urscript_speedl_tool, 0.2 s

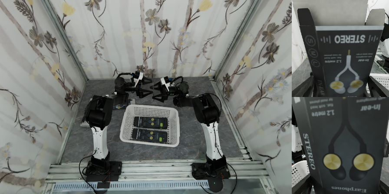R 35 676 564, -99 -10 -14, -15 11 98, 89. L 21 624 566, 100 -8 -6, -6 -1 -100, 88. Camera 883, -1 79 61, 100 2 0

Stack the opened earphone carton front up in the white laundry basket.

speedl(in_tool([-0.001, 0.000, 0.001, 0.02, -0.01, -0.05]), a=5) # right
rq_move(88) # right
speedl(in_tool([0.000, 0.000, 0.006, 0.01, 0.00, -0.08]), a=5) # left
rq_move(64) # left
